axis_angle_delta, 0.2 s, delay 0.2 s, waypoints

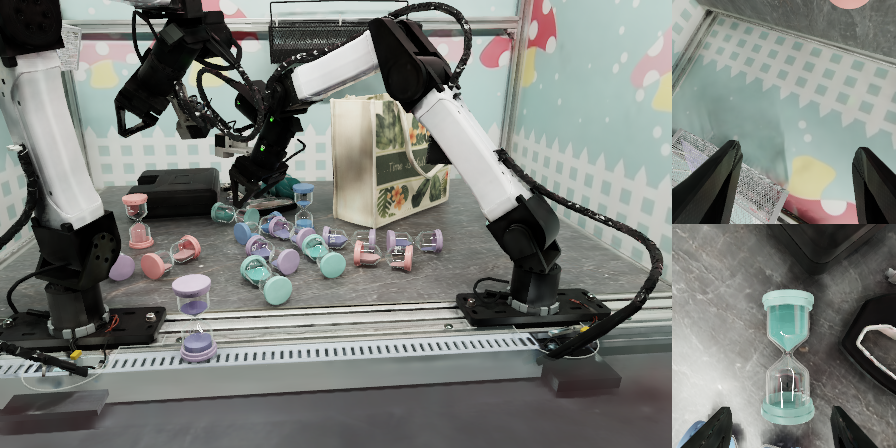R 377 118 69, 25 42 -87, 85 -52 0, 59. L 279 292 240, 40 61 -69, -91 15 -40, 64. Camera -560 28 346, 94 -9 -34, -9 -100 0

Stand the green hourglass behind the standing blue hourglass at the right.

right position: 0.4 0.4 -3.2; rotation: -0.30 0.81 -0.51 0.6; gripper: 5.9
left position: 0.0 0.0 0.0; rotation: 0.82 0.56 -0.11 0.7; gripper: 6.4
